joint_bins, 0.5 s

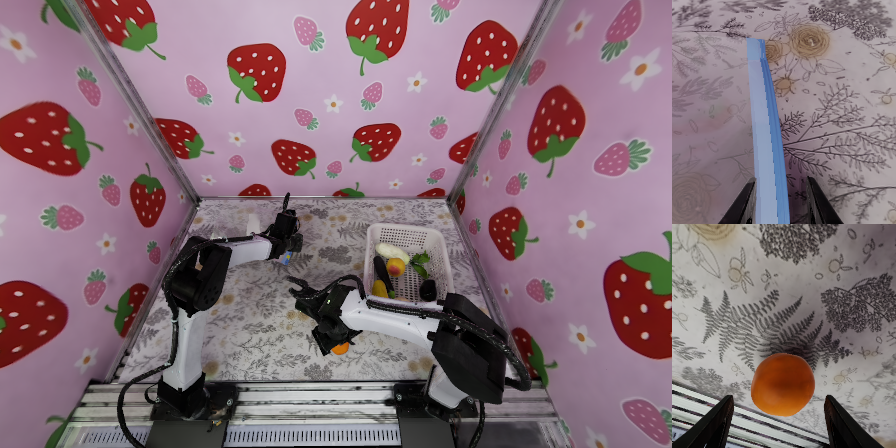R joints 61 96 61 -55 -1 30, 141 -58 62, 1 1 -100, 50 -86 0, 71. L joints -24 128 82 -3 -11 -12, 512 107 17, 65 -9 -75, -15 -99 -1, 34. Camera -51 -55 796, 64 0 -77, -1 -100 0

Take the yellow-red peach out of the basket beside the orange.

124 108 160 86 134 156 195 128 128 128 128 128 128 95
